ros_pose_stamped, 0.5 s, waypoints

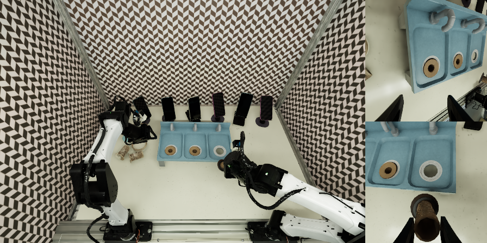R 228 -128 177, 66 14 -73, 8 -99 -12, 29. L 350 226 192, 22 -54 -81, -7 -84 54, 55. Camera -117 67 892, 63 1 -78, 0 -100 -1
right_pose: {position: {x: 0.2283, y: -0.1277, z: 0.1770}, orientation: {x: -0.931, y: -0.015, z: -0.357, w: 0.072}}
right_gripper: {position: 0.0293}
left_pose: {position: {x: 0.3504, y: 0.2260, z: 0.1924}, orientation: {x: 0.952, y: 0.000, z: 0.114, w: 0.284}}
left_gripper: {position: 0.0546}

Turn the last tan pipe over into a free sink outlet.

right_pose: {position: {x: 0.2760, y: -0.0999, z: 0.2264}, orientation: {x: -0.866, y: 0.016, z: -0.458, w: 0.201}}
right_gripper: {position: 0.0097}
left_pose: {position: {x: 0.3522, y: 0.1566, z: 0.2321}, orientation: {x: 0.920, y: 0.084, z: 0.084, w: 0.375}}
left_gripper: {position: 0.0541}
